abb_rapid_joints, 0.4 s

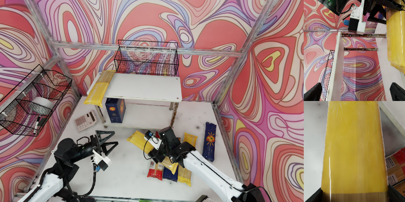R joints 37 75 52 -32 -11 -16, 250 -75 141, 33 50 -80, 82 -57 -1, 76. L joints -14 48 19 29 46 90, 242 119 254, 51 -86 0, 0 0 -100, 93. Camera -61 -64 861, 68 2 -74, 5 -100 2
T_ROB_R: MoveAbsJ [37.0,75.4,51.6,-31.7,-11.2,-15.6], vmax, fine, tool0;
T_ROB_R: g_MoveTo 76.3;
T_ROB_L: MoveAbsJ [-14.1,48.3,19.3,29.1,46.0,90.1], vmax, fine, tool0;
T_ROB_L: g_MoveTo 93.3;

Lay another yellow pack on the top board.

T_ROB_R: MoveAbsJ [26.7,77.9,64.7,-45.3,-32.7,-47.4], vmax, fine, tool0;
T_ROB_R: g_MoveTo 35.5;
T_ROB_L: MoveAbsJ [-14.8,60.1,16.8,41.4,59.8,91.1], vmax, fine, tool0;
T_ROB_L: g_MoveTo 93.8;
